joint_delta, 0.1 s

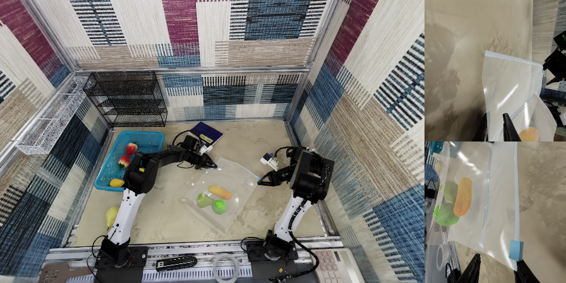R joints -26 115 71 -79 -47 -74, 273 -306 70, -1 82 -57, 52 -48 -71, 36. L joints -29 143 103 -20 59 -26, 396 -86 20, -21 -87 -45, -22 -40 89, 15. Camera -110 -75 883, 62 -1 -79, -4 -100 -2

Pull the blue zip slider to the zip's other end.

R503502498504490500499 L497506509489504507496
